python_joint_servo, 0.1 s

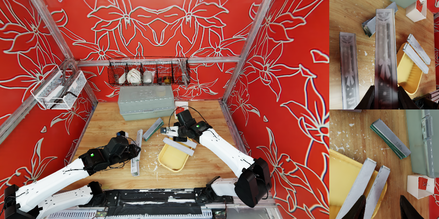R joints 32 74 62 -43 -6 -58, 283 -113 188, 45 39 -81, 89 -8 46, 49. L joints -51 54 43 -37 -7 -60, 192 99 173, 52 -44 -74, 5 -84 54, 32. Camera -134 -63 859, 67 0 -74, -3 -100 -3
right.servo_j([0.550, 1.295, 1.089, -0.746, -0.097, -1.013])
right.gripper.move(0.049)
left.servo_j([-0.891, 0.939, 0.755, -0.638, -0.125, -1.049])
left.gripper.move(0.032)

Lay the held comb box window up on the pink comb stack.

right.servo_j([0.582, 1.379, 1.180, -0.957, -0.015, -0.820])
left.servo_j([-1.017, 0.971, 0.808, -0.809, -0.353, -1.117])
left.gripper.move(0.025)
